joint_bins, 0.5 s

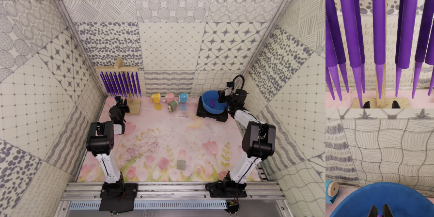R joints -11 108 76 17 -23 -5, 566 -350 229, 95 20 -24, 20 -98 -2, 8. L joints 5 113 52 62 6 1, 534 337 180, 100 -1 2, -1 -100 -1, 22. Camera -119 61 881, 63 0 -77, 0 -100 0

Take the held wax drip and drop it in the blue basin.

129 127 127 129 129 128 0 128 128 128 128 128 128 61
